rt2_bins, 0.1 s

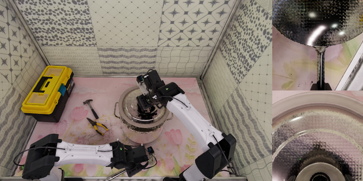R 334 -102 253, 47 27 -84, 51 -86 0, 60. L 82 -57 62, 13 -27 -96, -90 -43 0, 10. Camera -117 -55 884, 63 -1 -77, 0 -100 1

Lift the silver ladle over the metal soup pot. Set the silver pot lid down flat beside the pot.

0 136 121 130 129 126 123 203 126 132 136 124 128 136 255
